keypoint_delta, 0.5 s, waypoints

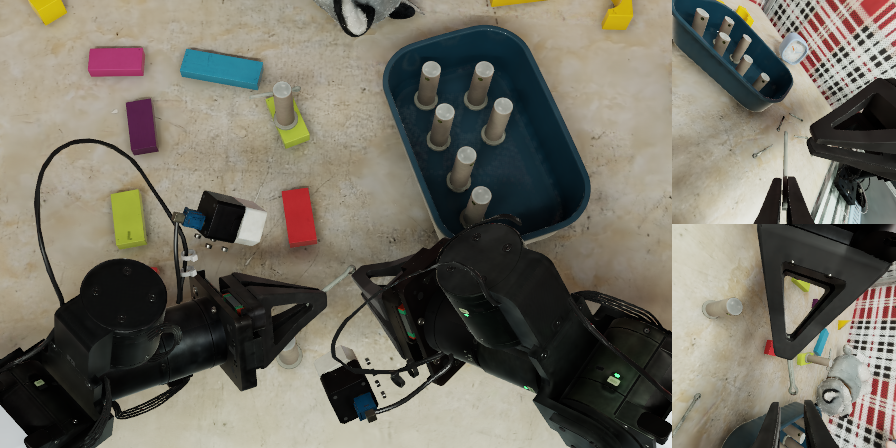R 28 693 211, -63 62 46, -33 -75 57, 15. L -26 713 203, 87 33 37, 49 -63 -60, 3. Camera 853, 0 93 36, 100 0 0

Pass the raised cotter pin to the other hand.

R571539537421427405443451440 L504510525500530440514510448
